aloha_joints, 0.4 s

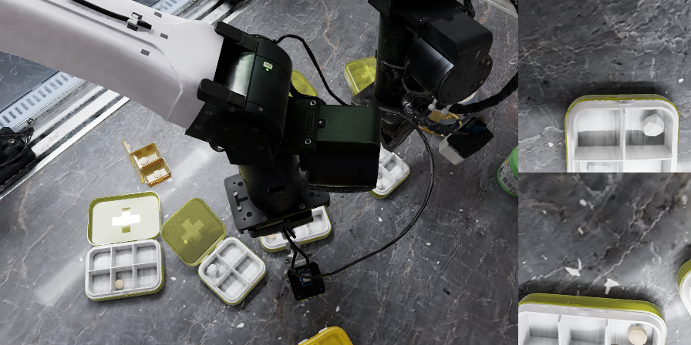R joints 34 123 97 -55 2 65, 377 -58 62, 15 6 -99, -53 -84 -13, 12. L joints -24 117 87 -46 -3 -18, 409 128 63, 24 -6 -97, -11 -99 3, 7. Camera 484 -221 569, -31 34 -89, 74 67 0
[-0.419, 2.041, 1.516, -0.796, -0.049, -0.312, 0.08, 0.586, 2.150, 1.699, -0.958, 0.026, 1.142, 0.13]

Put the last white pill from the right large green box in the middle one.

[-0.421, 2.059, 1.512, -0.793, -0.049, -0.312, 0.09, 0.587, 2.172, 1.701, -0.962, 0.026, 1.139, 0.00]
